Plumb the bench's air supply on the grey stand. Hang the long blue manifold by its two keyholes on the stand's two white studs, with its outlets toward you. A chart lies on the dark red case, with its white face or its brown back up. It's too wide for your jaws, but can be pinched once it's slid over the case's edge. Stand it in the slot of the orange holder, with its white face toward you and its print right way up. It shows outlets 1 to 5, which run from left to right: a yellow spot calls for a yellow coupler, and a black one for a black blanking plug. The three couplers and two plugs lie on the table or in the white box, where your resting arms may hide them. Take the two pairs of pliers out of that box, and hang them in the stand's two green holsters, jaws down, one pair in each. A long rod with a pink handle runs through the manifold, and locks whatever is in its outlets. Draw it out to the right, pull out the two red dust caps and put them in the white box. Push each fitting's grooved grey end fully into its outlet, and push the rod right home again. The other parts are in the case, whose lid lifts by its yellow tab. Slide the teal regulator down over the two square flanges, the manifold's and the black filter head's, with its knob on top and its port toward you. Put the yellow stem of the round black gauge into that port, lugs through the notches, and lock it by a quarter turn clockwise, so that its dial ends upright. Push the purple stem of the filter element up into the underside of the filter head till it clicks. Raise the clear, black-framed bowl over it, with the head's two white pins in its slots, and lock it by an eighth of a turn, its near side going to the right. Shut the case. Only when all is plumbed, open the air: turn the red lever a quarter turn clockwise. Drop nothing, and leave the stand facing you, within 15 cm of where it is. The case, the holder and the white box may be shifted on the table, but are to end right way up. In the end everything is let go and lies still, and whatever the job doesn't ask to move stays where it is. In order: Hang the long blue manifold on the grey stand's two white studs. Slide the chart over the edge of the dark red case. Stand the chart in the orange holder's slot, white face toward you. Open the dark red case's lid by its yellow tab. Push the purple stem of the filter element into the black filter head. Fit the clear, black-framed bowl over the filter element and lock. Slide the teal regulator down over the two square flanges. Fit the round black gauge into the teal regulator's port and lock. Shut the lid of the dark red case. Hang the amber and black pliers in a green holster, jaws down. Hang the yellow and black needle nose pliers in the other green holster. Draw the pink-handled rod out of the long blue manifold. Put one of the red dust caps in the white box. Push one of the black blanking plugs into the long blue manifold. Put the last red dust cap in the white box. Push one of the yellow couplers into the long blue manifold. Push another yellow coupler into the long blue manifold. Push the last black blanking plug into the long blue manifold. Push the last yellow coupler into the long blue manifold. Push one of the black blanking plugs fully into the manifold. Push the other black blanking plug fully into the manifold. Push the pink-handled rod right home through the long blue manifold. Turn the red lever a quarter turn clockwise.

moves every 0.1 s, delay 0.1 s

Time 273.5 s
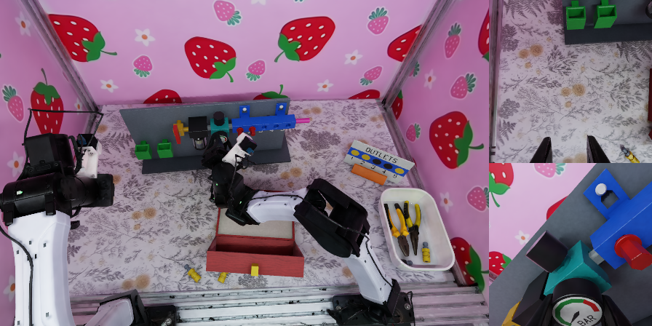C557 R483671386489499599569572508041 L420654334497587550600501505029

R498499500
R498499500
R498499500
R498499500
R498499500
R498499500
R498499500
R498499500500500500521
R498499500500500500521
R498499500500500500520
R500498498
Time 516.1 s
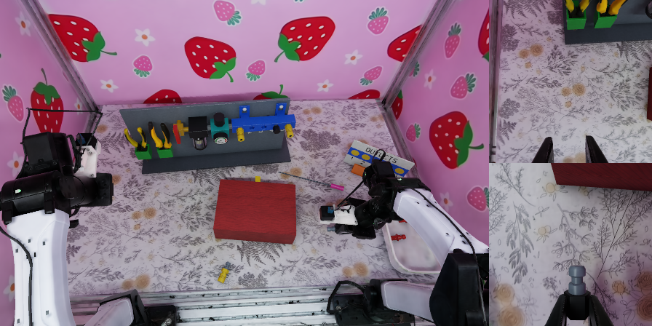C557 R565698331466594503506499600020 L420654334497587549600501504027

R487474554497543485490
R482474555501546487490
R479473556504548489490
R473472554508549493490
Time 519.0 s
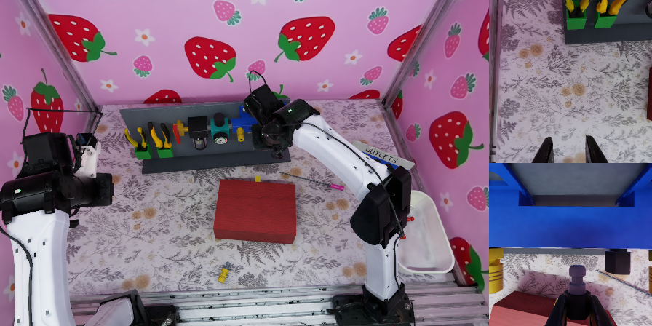C557 R517671384495586551599499511020 L420654334497587549600501504027

hold
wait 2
R498500503
R498500506
R499500505
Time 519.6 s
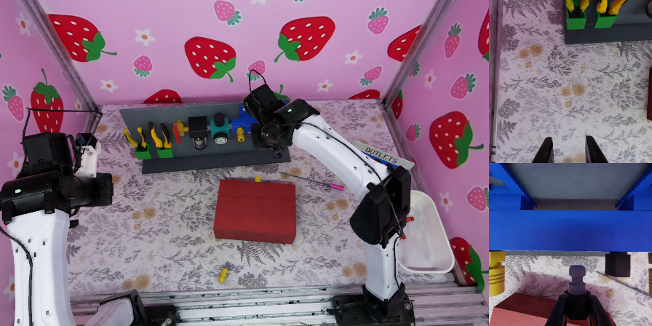C557 R516671385494585552599500511020 L420654334497587549600501504027

R500501505
R501501506
R501501505
R502502504497500500490
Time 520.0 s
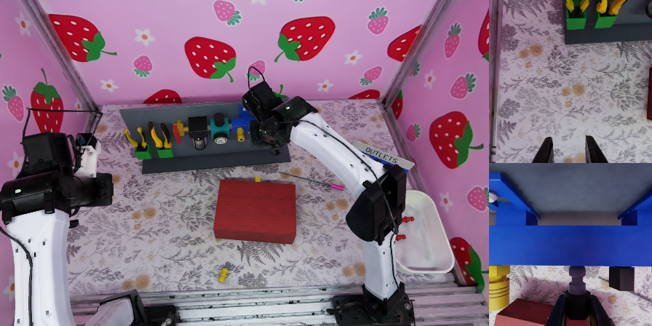C557 R515671387494585552599500511020 L420654334497587549600501504027

R501502506
R501502506
R501503506
R501503506
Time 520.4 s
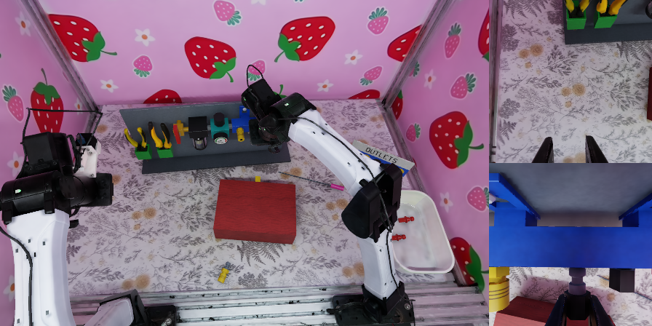C557 R515671387495587550599499511020 L420654334497587549600501504027

R501501506
R500500503
hold
hold
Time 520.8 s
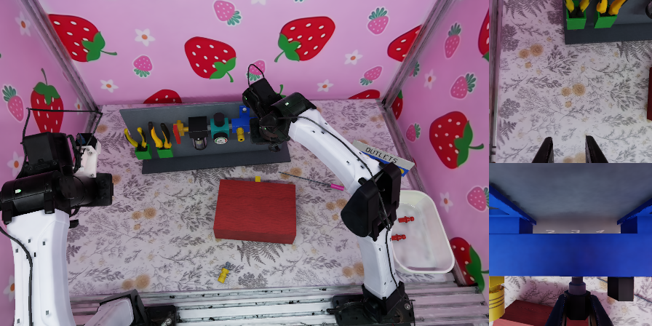C557 R516671388495586550599500510020 L420654334497587549600501504027

hold
hold
hold
hold
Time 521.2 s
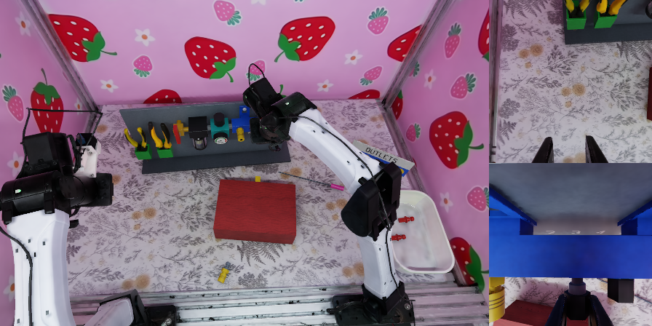C557 R516671389494586550599500511020 L420654334497587549600501504027

hold
R500500500
R499500501
R499500504
R499500506
R500500507
R500500506
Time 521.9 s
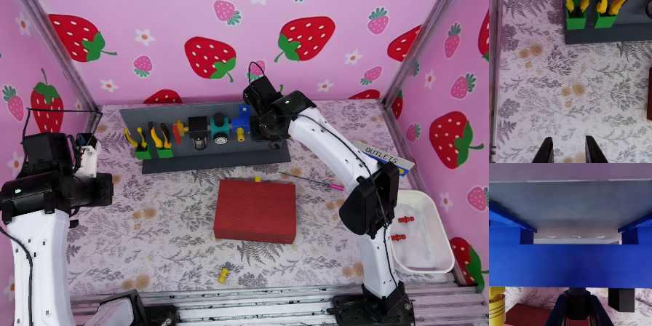C557 R515671391494586551599501510021 L420654334497587549600501504027

R500500503
R500500502
R500500503
R500500504
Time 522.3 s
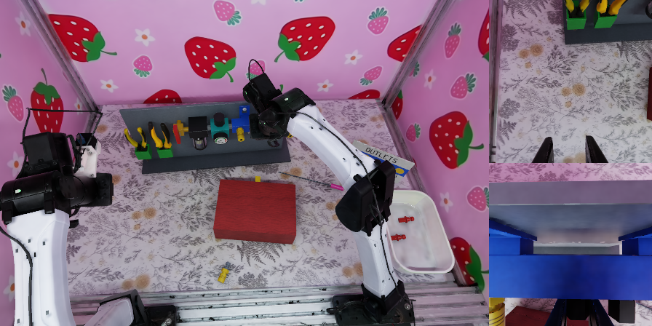C557 R515671392494586550599501511021 L420654334497587549600501504027

R500500505
R500500505
R499500505
R499500505
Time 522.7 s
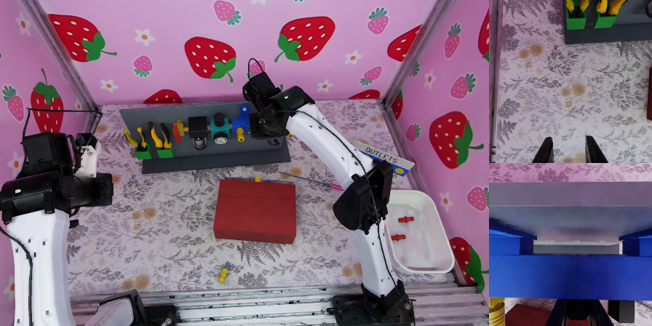C557 R515671392494587549599500511021 L420654334497587549600501504027

R500500505
R499500505
R499500505
R499500505
R500500505
R499500505
R499500504
R499500504
R499500504
R499500504
R500500502
R500500499500500500490
R500500499500500500514
R500500499500500500507
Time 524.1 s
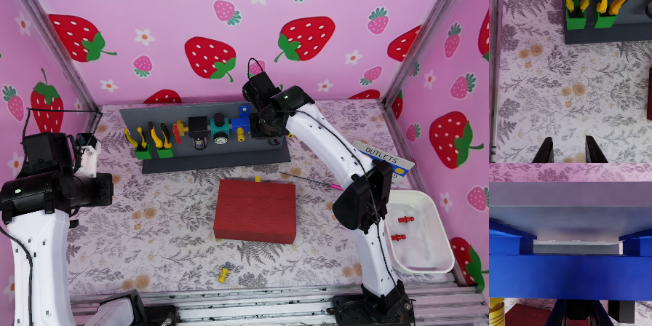C557 R515671392494587549599500511021 L420654334497587549600501504027

R500500499500500500505
R502501497
R501500497
R501500497
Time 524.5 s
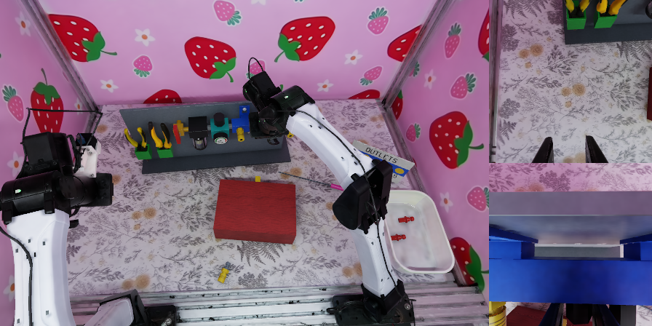C557 R515671393494587549599501511027 L420654334497587549600501504027

R501500497
R501500497
R501500497
R501500497
R501500497
R501500497
R501501497
R501501497
R501500497
R501500497
R501500497
R502500498
R502501498
R501500498
R501501498
R501501497
R501501498
R500500498
R499499498
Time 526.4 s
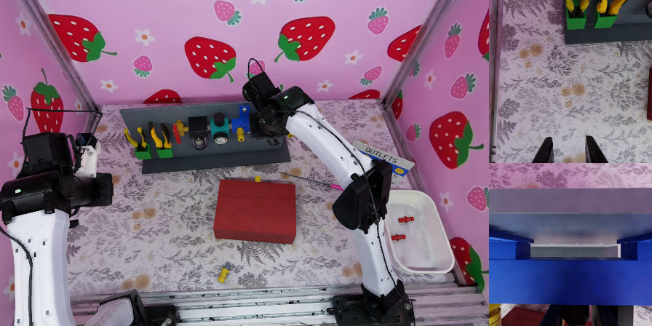C557 R516672393495587550599499510027 L420654334497587549600501504027

R499499497
R499495495 L506504496501501500500
R498491493 L511508492501503499500
R502483487 L520516485502505499500
R505475482 L527519481504506499500
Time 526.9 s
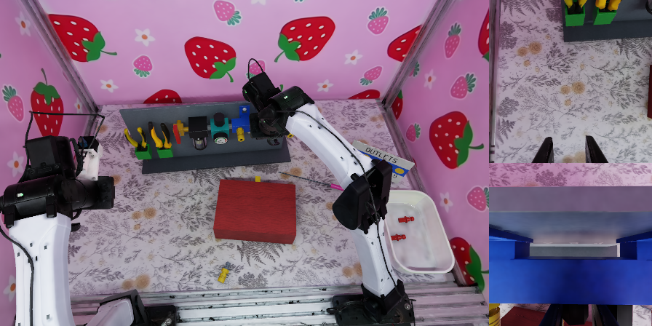C557 R516672393496587549599499510027 L421656332498587549600501503027

R507470480 L528519482504506499500
R518467474 L527519483504506499500
R529466471 L526520484504505499500
R537469469500502501500 L527524483503505499500
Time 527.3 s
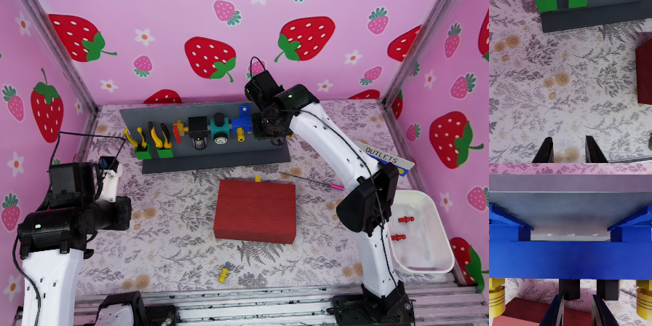C557 R519666386496587548599499511027 L433664324505586551600500492027

R526477480 L517516489503502499500
R527483483 L514512492503500499500
R529490479 L514512492503500499500
R535489474 L519517488503502499500
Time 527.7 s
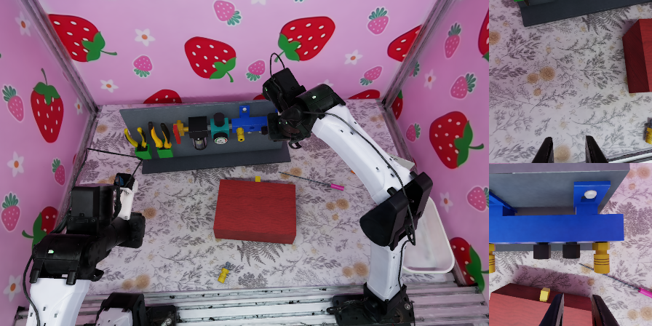C557 R529661380498588548600498509027 L440669319508584553599499485027

R524484482 L512511491503500499500
R524480483503499504500 L510509493503498499500
R525485481502499503500 L511510494503498499500
R532489475 L515514490503500500500
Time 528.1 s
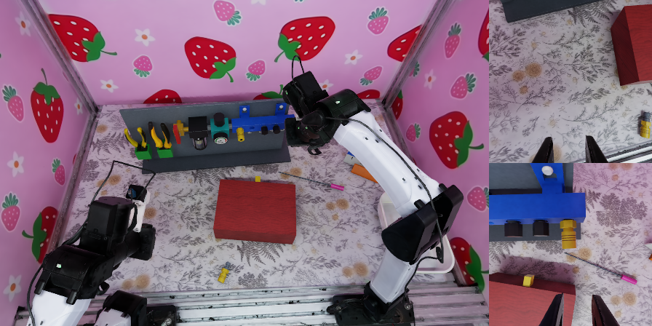C557 R539658374498587548600498508027 L445672315512583554598499480027

R523488482 L509510493503498500500
R523488482501499503500 L506509495503496499500
R525491479 L506509496503496499500
R531495474 L509511493503498499500
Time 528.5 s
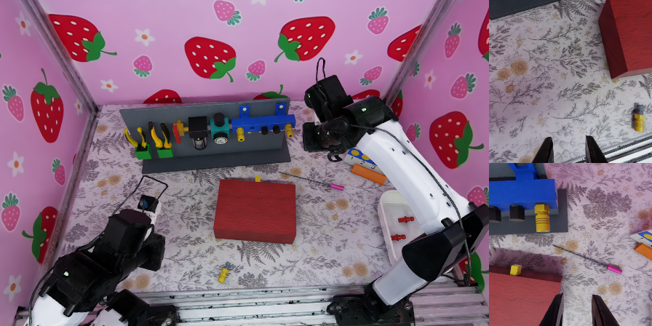C557 R549655369498587549600498506027 L450676311514583555597499476027

R524493480 L507508496503498499500
R523493480501498502500 L505507496503496499500
R525496478 L507509495504496499500
R531499473 L511511492504498500500
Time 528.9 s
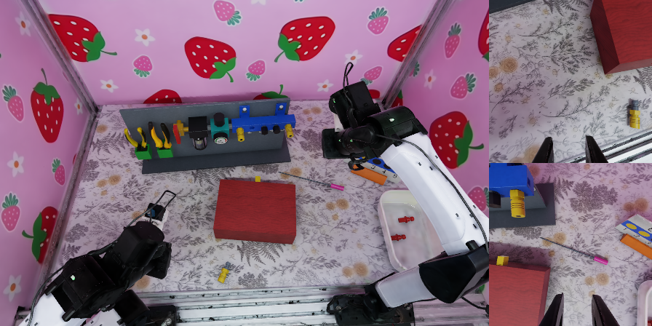C557 R559654363499587549600498505027 L454679308517582555596499472027

R523496480 L506509496503497500500
R521497479500497502500 L503508497503495499506
R523501477499497502500 L504510496503495500506
R529505472498497502500 L510514492503498500500
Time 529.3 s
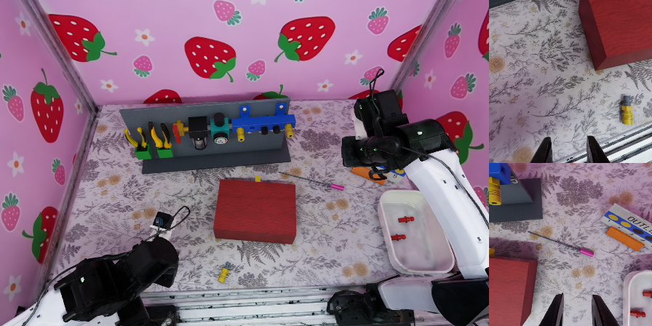C557 R569653357499586550600499504027 L458682305519581556595499469032

R522501479499497502500 L506511495503497501500
R520500478499496502500 L507512495503495501500
R521503477499495502500 L511514493504496500500
R525506474498495502500 L514516490504498500500
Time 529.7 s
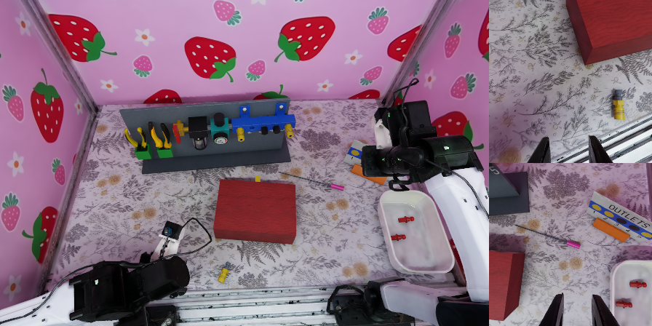C557 R579653351500586551600499502027 L463685301521580556594499465032

R520504477498495502500 L517519488504497500505
R510502482499494502500 L521519487505496498505
R503503487498494502500 L523520486505496498500
R498504490498494502500 L525521486504496496500
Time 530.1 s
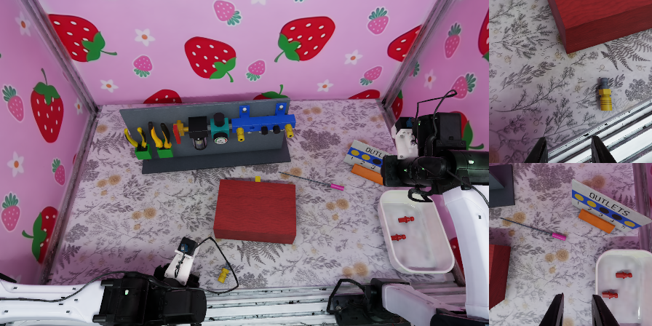C557 R588654346501586551600498501027 L470693294522580555592503460036

R496502493499495503500 L525518488504495495500
R494502494499496503500 L523516489504495494500
R494501495499497503500 L518512492503496495500
R494501495499498503500 L513512499503496495500
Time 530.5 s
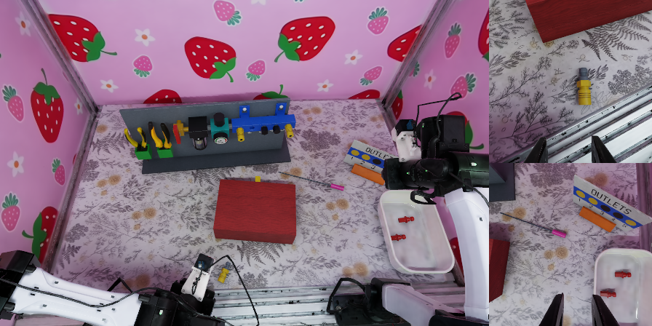C557 R588654346500586551600498503027 L479699288522580556592502461036

R494501495499498503500 L509512505503496496500
R495501495499498502500 L507513507504497498500
R497501497 L505511507504499500500
R498501498 L504509508504499500500
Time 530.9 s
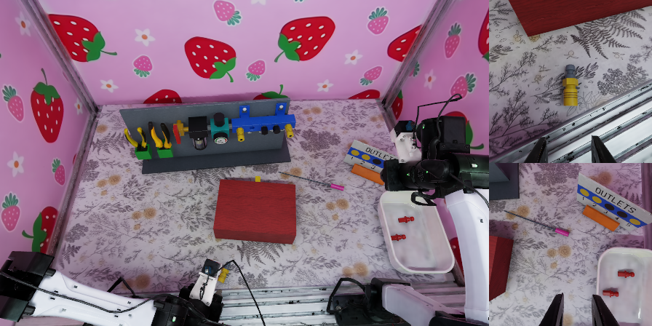C557 R587654345498587550600500505027 L482703288524579556593498463036

L502507508504499501500
L500508509504499502500
L498508511504500503500
L497508512504500503500
